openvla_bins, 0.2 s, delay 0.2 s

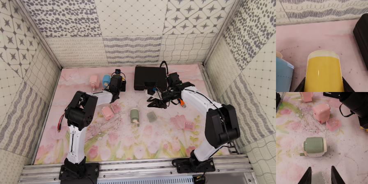R 65 64 849, -80 36 48, -3 -83 56, 30. L -128 -68 1058, 5 -39 92, 100 6 -3, 47. Camera 906, 0 -55 -84

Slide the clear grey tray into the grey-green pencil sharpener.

128 128 128 128 128 128 82 127 122 127 131 128 126 90
